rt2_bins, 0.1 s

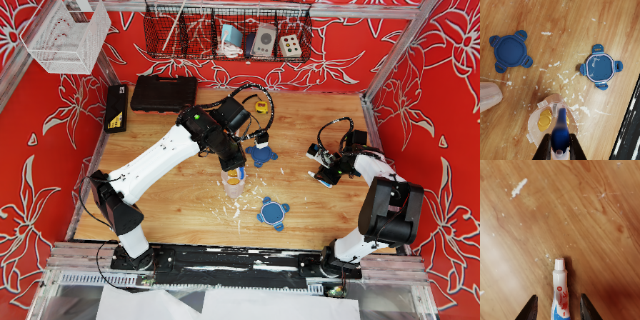R 317 -297 48, 23 35 -91, 83 -56 -1, 39. L 255 -4 226, 10 -39 -92, -94 -33 4, 15. Camera -112 -10 908, 48 1 -88, 4 -100 1

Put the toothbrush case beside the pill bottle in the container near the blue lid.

0 128 128 128 128 128 128 152 128 128 126 128 128 128 255
